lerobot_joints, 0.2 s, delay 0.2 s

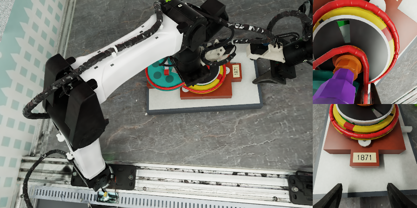R joints 9 108 64 -39 -45 -81, 320 -136 60, -2 71 -70, 100 3 0, 71. L joints -44 114 95 -71 1 19, 276 45 106, 0 0 -100, -88 -48 0, 6. Camera -1 3 712, 31 21 -93, 7 -98 -20
{"right_j1.pos": 8.6, "right_j2.pos": 108.0, "right_j3.pos": 63.5, "right_j4.pos": -39.0, "right_j5.pos": -45.4, "right_j6.pos": -80.9, "right_grip.pos": 76, "left_j1.pos": -43.8, "left_j2.pos": 114.2, "left_j3.pos": 95.3, "left_j4.pos": -71.1, "left_j5.pos": 1.4, "left_j6.pos": 18.8, "left_grip.pos": 6}

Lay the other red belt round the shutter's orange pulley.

{"right_j1.pos": 8.6, "right_j2.pos": 108.0, "right_j3.pos": 63.5, "right_j4.pos": -39.0, "right_j5.pos": -45.4, "right_j6.pos": -80.9, "right_grip.pos": 77, "left_j1.pos": -43.8, "left_j2.pos": 114.1, "left_j3.pos": 95.3, "left_j4.pos": -71.3, "left_j5.pos": 1.4, "left_j6.pos": 18.8, "left_grip.pos": 23}
